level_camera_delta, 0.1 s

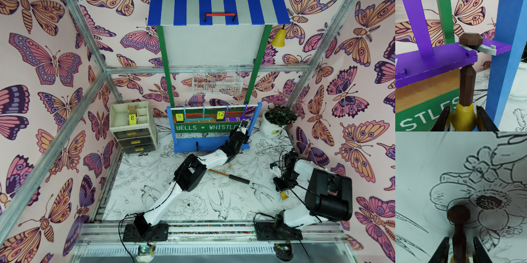R 440 884 314, 3 99 -10, 97 0 25, 23. L 261 741 629, 41 10 91, 91 6 -42, 26. Camera 903, -1 78 63, 100 1 0

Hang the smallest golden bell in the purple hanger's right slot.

R499501501499500500487 L499465485504500495501
